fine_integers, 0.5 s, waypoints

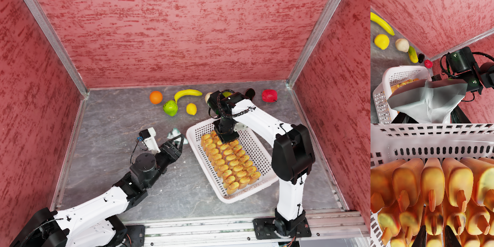R 336 -125 97, 1 -1 -100, -93 -36 -1, 18. L 276 62 223, 82 -57 -9, -21 -44 87, 41. Camera -107 44 890, 56 -1 -83, -5 -100 -2
33591,-12470,9654,-25913,17734,-207,1821,27599,6248,22293,17341,4101,10885,4078

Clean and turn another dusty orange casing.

33819,-12757,9361,-25932,17747,-186,1936,27599,6248,22292,17360,4101,10882,2997
